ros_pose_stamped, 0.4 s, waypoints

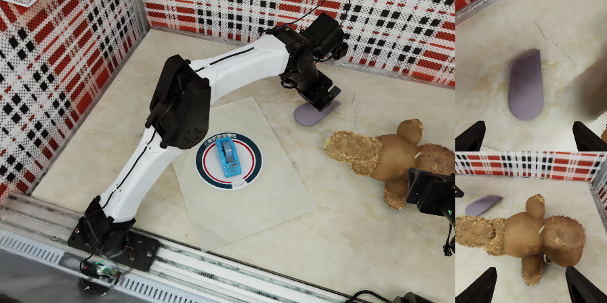R 271 -304 173, 85 10 -52, 12 -99 -1, 75. L 478 -50 123, 43 -32 -84, -59 -81 0, 92. Camera -125 -3 708, 52 16 -84, 29 -96 0
right_pose: {position: {x: 0.2714, y: -0.3039, z: 0.1728}, orientation: {x: -0.870, y: -0.049, z: -0.489, w: 0.031}}
right_gripper: {position: 0.0749}
left_pose: {position: {x: 0.4776, y: -0.0504, z: 0.1228}, orientation: {x: 0.912, y: -0.299, z: 0.265, w: 0.086}}
left_gripper: {position: 0.0917}

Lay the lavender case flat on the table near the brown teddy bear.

right_pose: {position: {x: 0.2714, y: -0.3039, z: 0.1727}, orientation: {x: -0.870, y: -0.049, z: -0.489, w: 0.031}}
right_gripper: {position: 0.0762}
left_pose: {position: {x: 0.4786, y: -0.0514, z: 0.1205}, orientation: {x: 0.913, y: -0.299, z: 0.264, w: 0.086}}
left_gripper: {position: 0.0926}
